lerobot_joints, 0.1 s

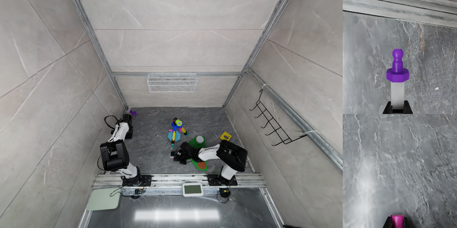R joints 56 99 32 15 -23 -25, 147 29 17, 0 70 -72, 100 0 0, 13. L joints 13 91 67 -54 -17 -82, 306 422 119, 12 31 -94, 98 9 16, 12. Camera -122 65 910, 65 -1 -76, -1 -100 0
{"right_j1.pos": 56.0, "right_j2.pos": 98.8, "right_j3.pos": 32.5, "right_j4.pos": 15.3, "right_j5.pos": -23.1, "right_j6.pos": -25.3, "right_grip.pos": 14, "left_j1.pos": 12.9, "left_j2.pos": 91.1, "left_j3.pos": 66.9, "left_j4.pos": -54.3, "left_j5.pos": -16.7, "left_j6.pos": -81.9, "left_grip.pos": 12}

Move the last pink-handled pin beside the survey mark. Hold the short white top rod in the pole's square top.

{"right_j1.pos": 56.0, "right_j2.pos": 99.5, "right_j3.pos": 32.5, "right_j4.pos": 16.2, "right_j5.pos": -22.9, "right_j6.pos": -25.3, "right_grip.pos": 0, "left_j1.pos": 12.9, "left_j2.pos": 91.1, "left_j3.pos": 66.9, "left_j4.pos": -54.3, "left_j5.pos": -16.7, "left_j6.pos": -81.9, "left_grip.pos": 0}
